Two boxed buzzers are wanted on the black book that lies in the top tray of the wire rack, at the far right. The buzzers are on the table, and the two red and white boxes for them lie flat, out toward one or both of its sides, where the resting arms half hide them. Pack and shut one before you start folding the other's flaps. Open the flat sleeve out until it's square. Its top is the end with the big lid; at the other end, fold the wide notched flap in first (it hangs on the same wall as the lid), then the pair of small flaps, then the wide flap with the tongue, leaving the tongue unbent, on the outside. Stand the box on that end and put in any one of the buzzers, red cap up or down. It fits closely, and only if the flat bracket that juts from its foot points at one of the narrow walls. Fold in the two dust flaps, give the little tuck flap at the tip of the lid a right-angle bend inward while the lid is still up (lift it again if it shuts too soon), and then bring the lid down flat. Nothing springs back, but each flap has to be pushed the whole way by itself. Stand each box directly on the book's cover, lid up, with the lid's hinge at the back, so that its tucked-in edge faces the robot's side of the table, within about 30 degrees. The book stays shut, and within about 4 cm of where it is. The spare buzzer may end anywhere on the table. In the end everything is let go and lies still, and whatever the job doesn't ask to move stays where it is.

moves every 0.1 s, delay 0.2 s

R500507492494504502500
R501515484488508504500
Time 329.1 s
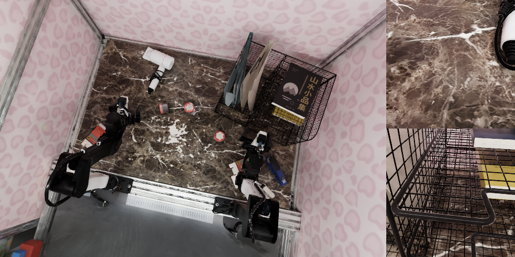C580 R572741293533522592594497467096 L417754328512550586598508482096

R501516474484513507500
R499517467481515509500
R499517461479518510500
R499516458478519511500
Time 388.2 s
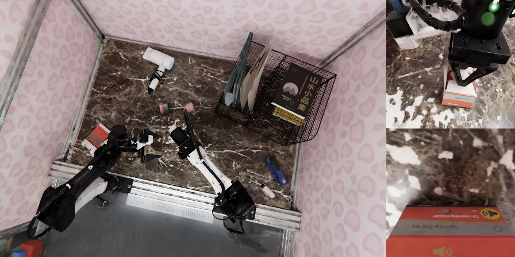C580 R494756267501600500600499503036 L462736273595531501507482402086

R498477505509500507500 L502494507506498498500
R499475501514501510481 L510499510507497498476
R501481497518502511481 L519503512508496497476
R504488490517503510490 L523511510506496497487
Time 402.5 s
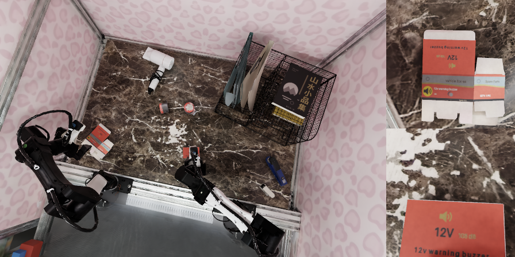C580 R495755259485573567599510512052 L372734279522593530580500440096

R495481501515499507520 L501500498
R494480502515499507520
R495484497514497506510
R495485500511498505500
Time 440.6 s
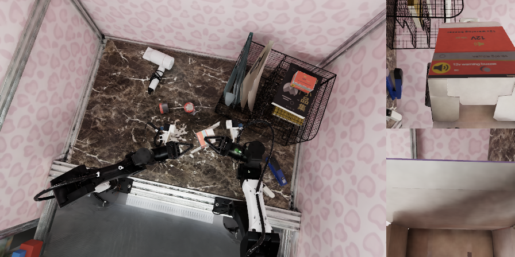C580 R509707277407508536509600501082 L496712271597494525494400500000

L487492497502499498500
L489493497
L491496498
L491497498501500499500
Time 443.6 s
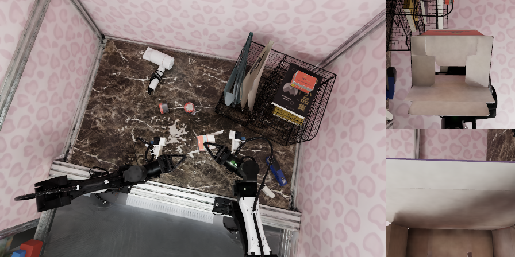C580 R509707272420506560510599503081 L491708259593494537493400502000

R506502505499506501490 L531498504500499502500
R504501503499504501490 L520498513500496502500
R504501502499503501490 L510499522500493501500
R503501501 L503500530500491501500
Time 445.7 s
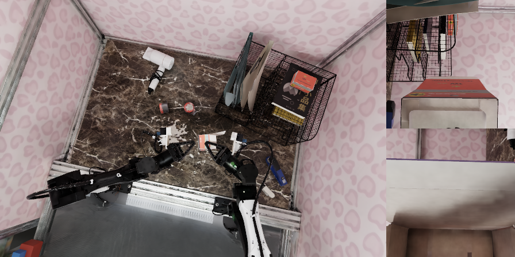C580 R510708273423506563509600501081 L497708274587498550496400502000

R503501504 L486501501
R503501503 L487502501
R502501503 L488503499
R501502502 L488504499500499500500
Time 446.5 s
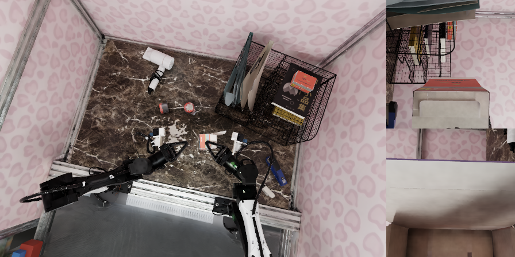C580 R510708274424506565509600501081 L492708274586497551495400502000

L496503500
L496503500
L496502500
L498500500
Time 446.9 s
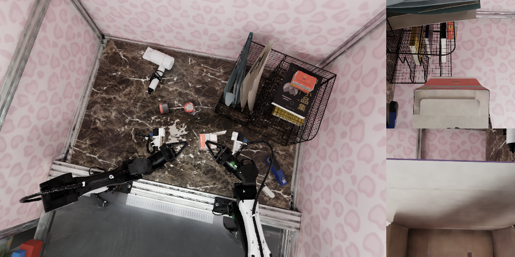C580 R510708274424506565509600501081 L491709274586497551496400502000

hold
hold
hold
R500502500499501500490 L487503494500507500500
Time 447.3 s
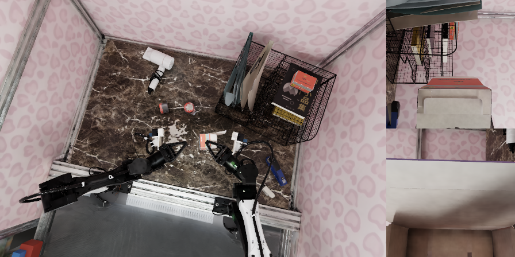C580 R510708274424506565509600501081 L490709274586497551496400502000

R501504501497502500490 L474508487500515501500
R501505501497502500490 L474508485500516501500
R501503500498501500490 L482503488500512500500
R499501499499500500490 L490503494499507500500
R499512499496502493490 L486515496498510506514
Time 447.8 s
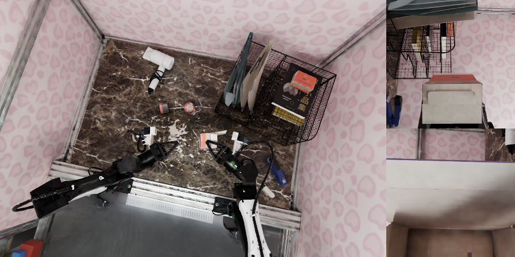C580 R511708274425507566509600500081 L481708273589494544493400500000

R498524500492506487490 L481522496497514510510
R497520499494505486490 L483518497498513510507
R495509499499502487490 L488514497499510508500
R498509501500505483490 L499521499499511513500
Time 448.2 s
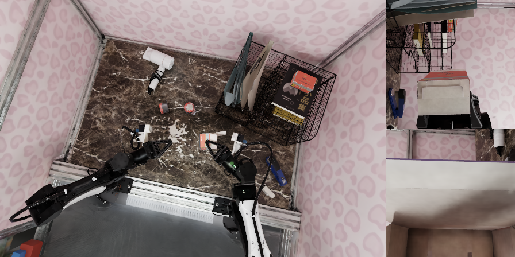C580 R510714273427516567516599494081 L474710276591497541496400500011

R499514502499507479490 L505528503498511519500
R498519501498508475490 L509528508499512523512
R500521502498509473490 L512522511500512524512
R501522502498510471490 L511520514502512524507
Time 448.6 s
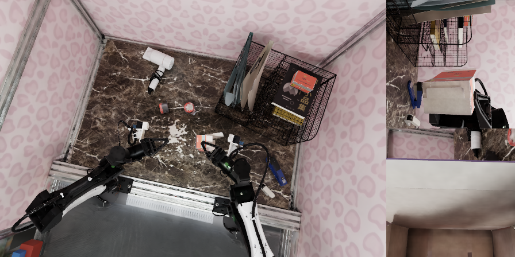C580 R508719273433529569531595491081 L472716278593510535511401501015

R501522502498510470490 L510524513502512526500
R502523502498510470490 L508526514502512526513
R502522502498510470490 L507526514502511527513
R503521502498510470490 L506524515503511527507
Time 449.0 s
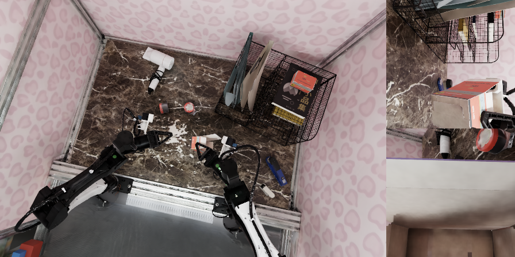C580 R504727272448549570557581486081 L476720286590533527535406495031

R502519502498509470490 L505524515503511527500
R502518502498509471490 L504524516504511527513
R502518501498509471490 L502525517504511527513
R502518500498509471490 L501525517504510528507
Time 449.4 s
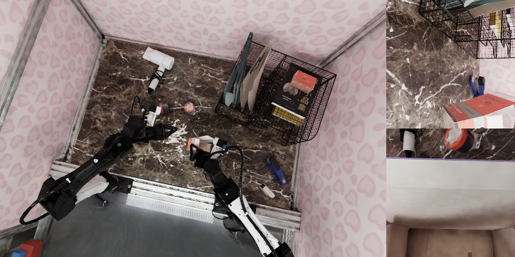C580 R501735271467563570576562480081 L479725292583552521555418486044

R503517499498509471490 L501525518504510528500
R503517499498509471490 L500524517503510528513
R503517498498509471490 L500525516503510529513
R503517497498509471490 L499525515503510529507
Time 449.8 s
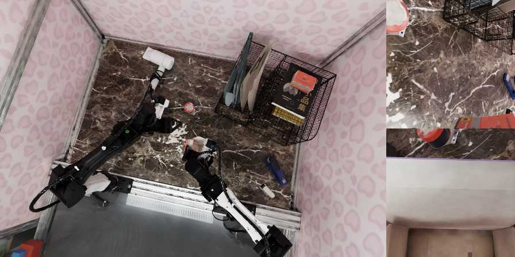C580 R497743270488572568589538476081 L481729301570569519571434477056

R504517497498509471490 L499525514503510530500
R503516497499509473490 L499526513502511530513
R501516498499508475490 L498526513502511530513
R500517498500507480490 L497526512501510530507
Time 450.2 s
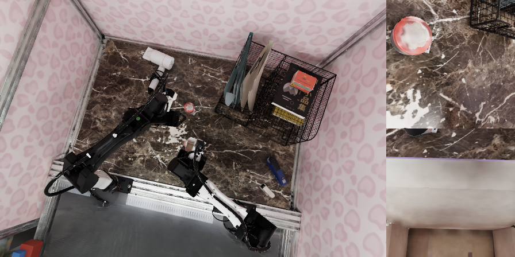C580 R494749270507575565594516471081 L483732308556581518581452468066

R499519499500506484490 L496526511501510531500
R502516499501505489490 L498524512501510530513
R503513500502503493490 L500523513501511529513
R506510499502502494490 L502523514502510527507
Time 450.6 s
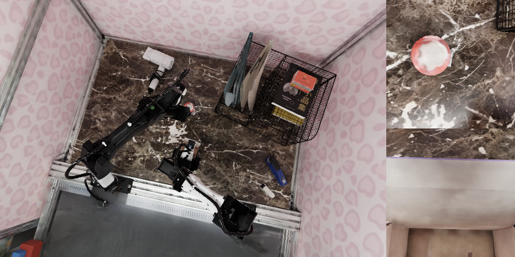C580 R491758270520575563594502466081 L486736315537591519587473458078

R507511499502501494490 L504523514502510525500
R509511497501501493490 L499521505500507520500
R510510496500501493490 L493517497498505515500
R510510495498501494490 L488514490496503512500
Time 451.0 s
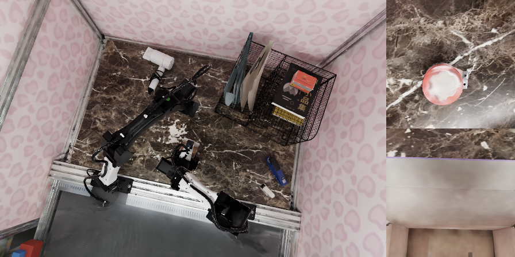C580 R491759271521573565594503465081 L492739323523595523586492449085

R510509494498501494490 L491510491497502509500
R509509494498500494516 L494509493497501507500
R509509494498500494516 L496509494497501506500
R509508494497500494512 L498509495497501504500
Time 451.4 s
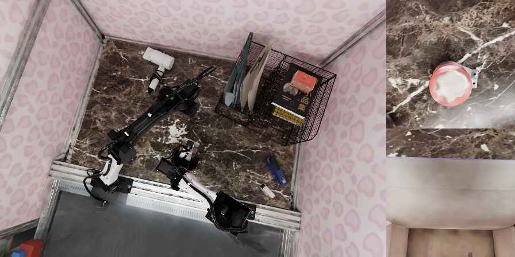C580 R491760271522573565594503465085 L489740322517596521585496448085

R505501497499500496500 L498508496498500503500
R502496499 L498505497
R501496500 L499502499
R500496500 L500502499
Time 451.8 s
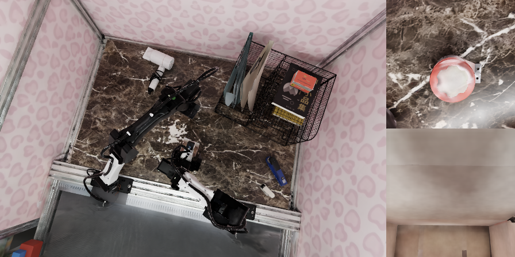C580 R493763270525573563594498465096 L488742321514597519585499447085

R499496501
R497490495502497502500
R494484488502495503500
R493479483503493505500
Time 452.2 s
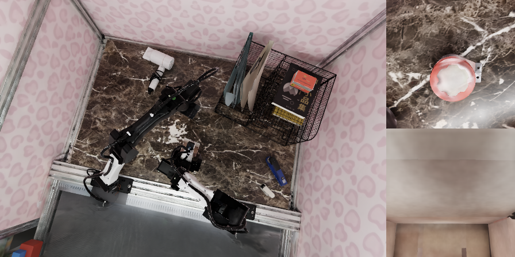C580 R493763269526573563594497465096 L488742321514597519585499447085

R494477481503493505500
R499480480502493503500
R502482479502493501500
R505477477502496501489
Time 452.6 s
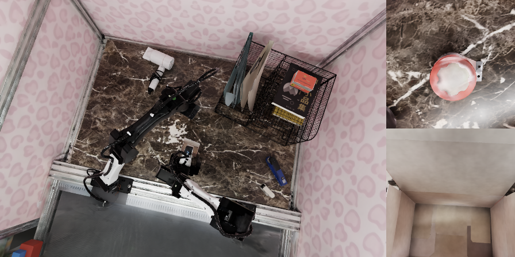C580 R490756262516573567597502475096 L488743321513597519585499447085

R506469475503498503489
R506470480503501503494
R512468481506503509500
R517467481508504514500
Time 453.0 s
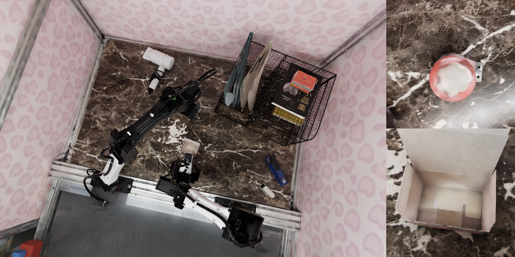C580 R490748254511571569598505479086 L488743321513597519585499447085

R515475486507504513500
R520479486507504511500
R520485488506504508500
R521487486506503507500
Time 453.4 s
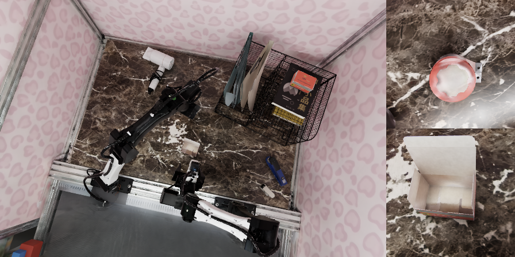C580 R494739249503567574596520478086 L488743321513597519585499447085

R517487490505504506500
R513489492504504507500
R510492492503503507500
R509492492503502508500
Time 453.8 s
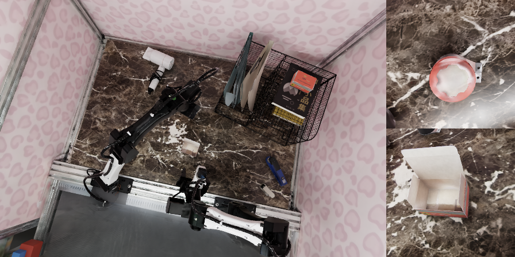C580 R498735245500564577594528478086 L488743321513597519585499447085

R508492493503502508500
R508494495503502506500
R507495495502502506500
R506495495502502505500
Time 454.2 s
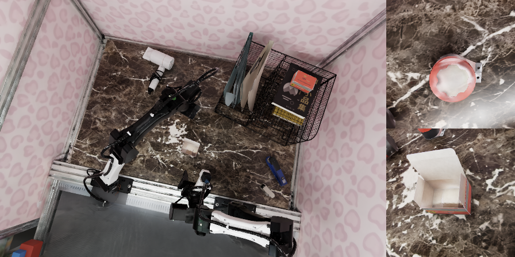C580 R499732242495562579591535478086 L488743321513597519585499447085

R506495495502502505500
R505497497502502504500
R505499500501502502500
R504500501
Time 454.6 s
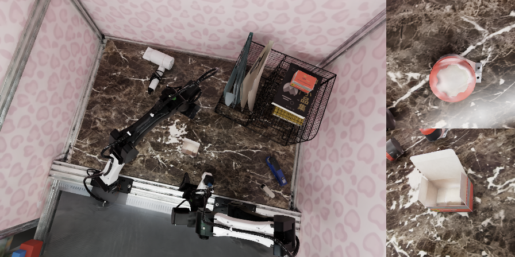C580 R499731240493560580589540478086 L488743321513597519585499447085

R504500501
R503500501
R503500501
R502500501
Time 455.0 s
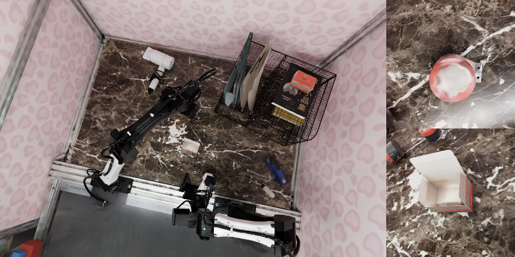C580 R500731240493560580588541477086 L488743321513597519585499447085

R502500501
hold
hold
hold
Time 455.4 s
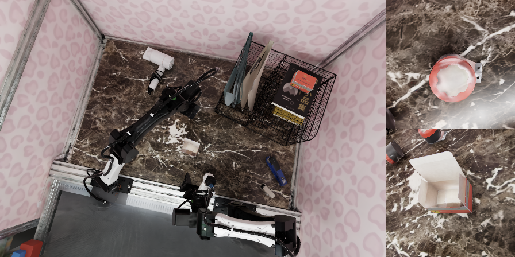C580 R500731241493560580588541477086 L489743321513597519585499447085

L504513506499501501500
L507526512499502502500
L511535517498503503500
L509540516497503504500
L507538512497503504500
L501531506497502504500
L500524505497501503500
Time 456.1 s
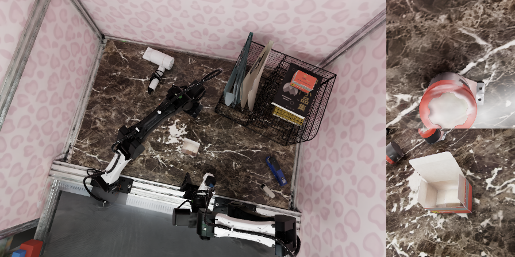C580 R500731241493560580588541477086 L492756324510598516584500445085

L500515505
L500508504
L498505503499501501460
L498503503500501500460
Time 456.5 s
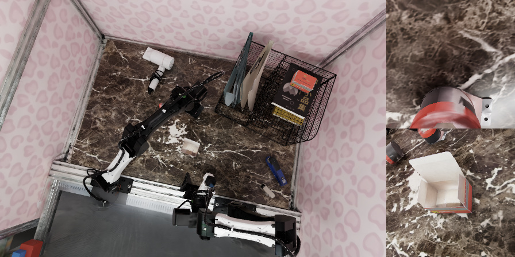C580 R500731241493560580588541477086 L493760325508599514584501445085

L498503503499501500475
L498503502499501500492
L498503502499501500493
L498503502500500500493
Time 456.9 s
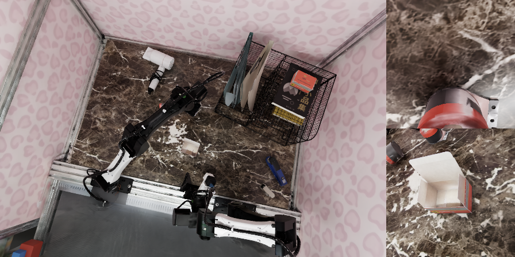C580 R500731241493560580588541477086 L492760325508599514583501444049

L501479503504500496460
L504456504508499492490
L506439490511496487490
L507424476513493483490
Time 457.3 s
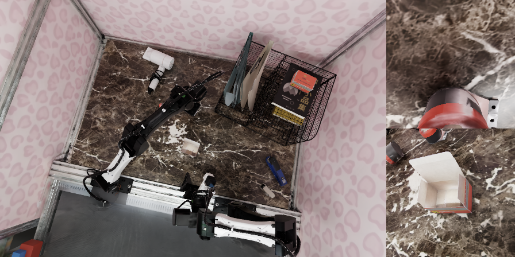C580 R500731241493560580588541477086 L492760325509599514583501444049

L508430480512493484490
L514438479512492483490
L513456476509491486490
L502471465504489490490
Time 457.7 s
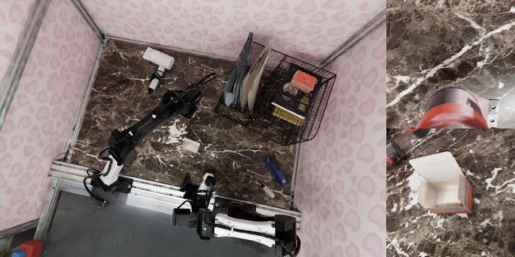C580 R500731241493560580588541477086 L492742319520595523585495448049

L503472473504491491490
L503465473506491490490
L501461472506490490490
L496461464506490491490
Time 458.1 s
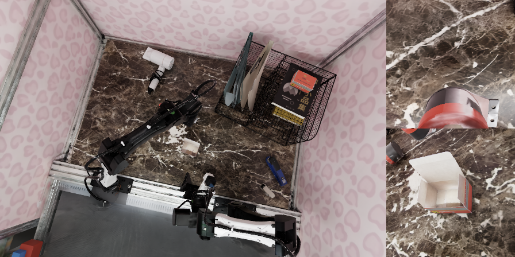C580 R500731241493560580588541477086 L491739307522595524589491455049

L498466471505491492490
L496467470504492495490
L494470469504493498490
L489472462503494501490
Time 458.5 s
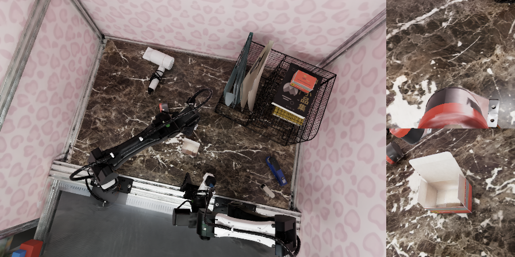C580 R500731241493560580588541477086 L491732297524593528591488459049

L488475465502495501490
L487479463500497505490
L487485461499498509490
L488488460498499512490
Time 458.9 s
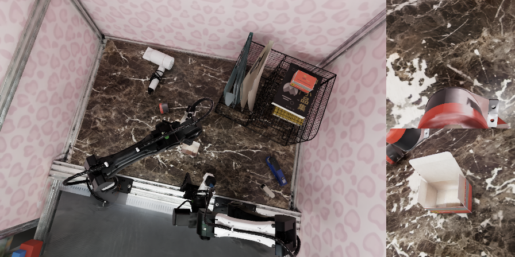C580 R500731241493560580588541477086 L491728287522594527591490460049

L494498463497498510490
L496511471496496509490
L494522478495495509490
L496521482496495508490
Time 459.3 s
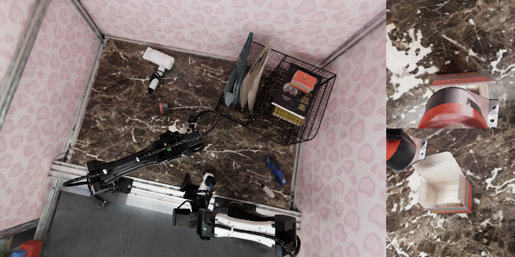C580 R500731241493560580588541477086 L490728275512597523591498459049

L496513486498496505490
L496512488499497504490
L494512491499497503490
L494514493499498503490
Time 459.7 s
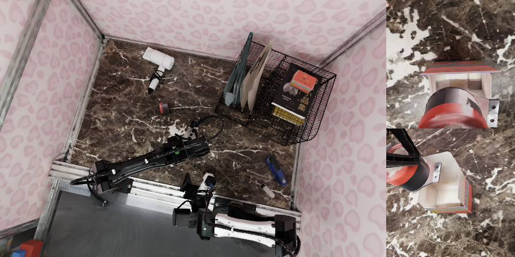C580 R500731241493560580588541477086 L491732272508597521592500462049

L495513494
L498511495
L499511495
L499510495
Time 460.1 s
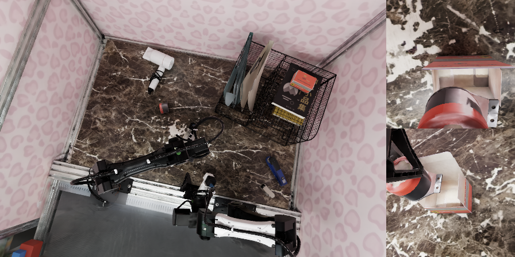C580 R500731241493560580588541477086 L489736271505598519593503463049

L499508495
L500504495
L501500496
L500499495
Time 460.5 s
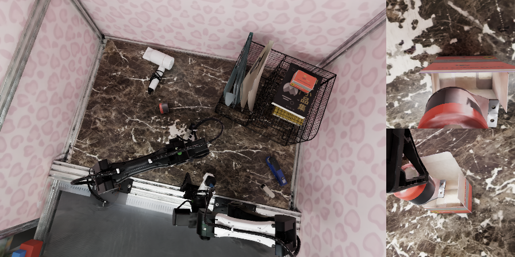C580 R500731241493560580588541477086 L489739271504598519593503463049

L499499495
L498500496
L498498498
L499496500
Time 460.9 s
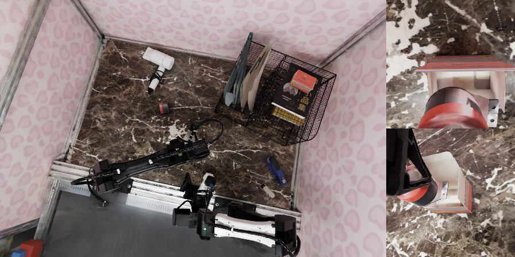C580 R500731241493560580588541477086 L489740270504598519593503463049

L500495501
L500495501
L500495501
L500495501
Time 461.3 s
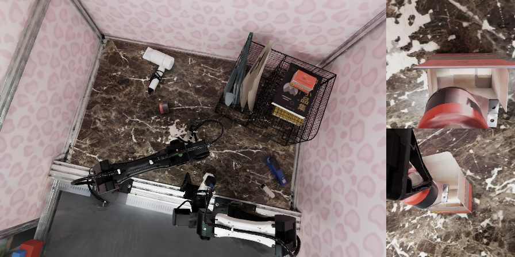C580 R500731241493560580588541477086 L489740270504598519593503463049

L500496501
L500497501
hold
hold
hold
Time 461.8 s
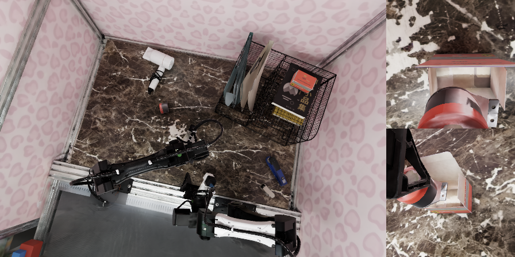C580 R500731241493560580588541477086 L488739270505598520593503463049

L505502503
L510506507500500501490
L510505507
L509507506
L505517506499500505490
L505523507498500506490
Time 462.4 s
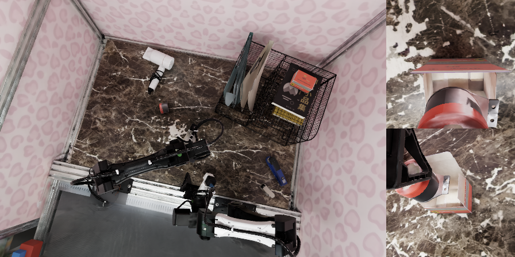C580 R500731241493560580588541477086 L491737271507598521593501464049

L505524508498500506490
L504522507498500506490
L504519507498500505490
L504517507498500504490
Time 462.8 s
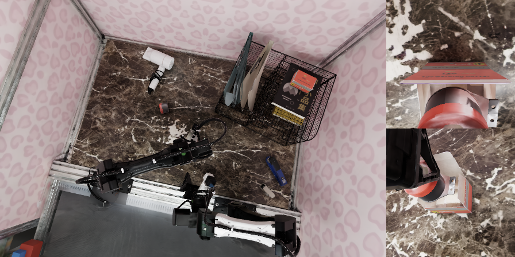C580 R500731241493560580588541477086 L492741272504598520593504463049

L502519506498500505490
L502520506498500505490
L502520505498500505490
L501520505498500505490
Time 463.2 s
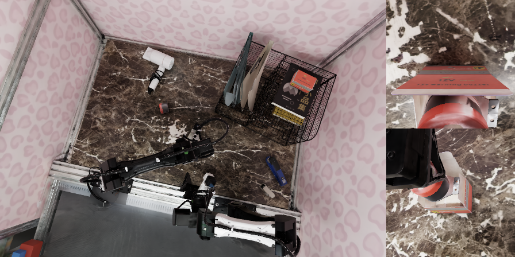C580 R500731241493560580588541477086 L493742272504598520593504464049

L500520504498500506490
L499520504498500506490
L499520504498500506490
L498520504498500506490
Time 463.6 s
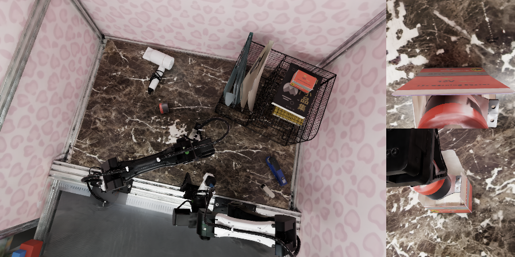C580 R500731241493560580588541477086 L494742273504598520593504463049

L497520504498500506490
L496519503498499506490
L494517503498499505490
L494514503499499504490
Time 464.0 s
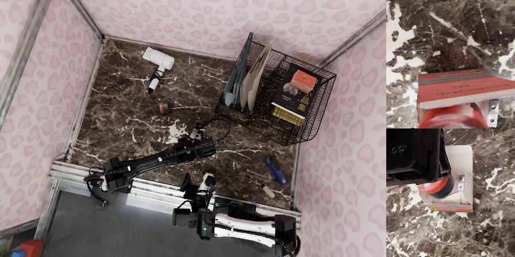C580 R500731241493560580588541477086 L495743273503598519593504463049

L495514503499499504490
L495514503499499504490
L495513502499499504490
L495513502499499504490
L495513502499499504490
L495513502499499504490
L495513502499499504490
L495513502499499504490
L495513502499499504490
L495513502499499504490
L495513502499499504490
L495513502499499504490
L497506501500499502490
L499500500501499500490
L497496500
L494493500501500499490
L491492500
L488491500
L486491500
